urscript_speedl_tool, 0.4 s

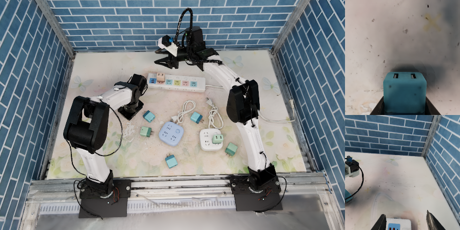R -56 698 652, -95 29 13, 8 -18 98, 47. L -190 878 465, -19 97 16, 62 0 78, 40. Camera 901, 1 89 46, 100 -1 0

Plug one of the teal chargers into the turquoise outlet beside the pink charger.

speedl(in_tool([-0.009, -0.089, -0.007, 0.20, -0.27, 0.46]), a=5) # right
rq_move(126) # right
speedl(in_tool([-0.010, 0.034, -0.094, -0.42, 0.31, 0.17]), a=5) # left
rq_move(255) # left
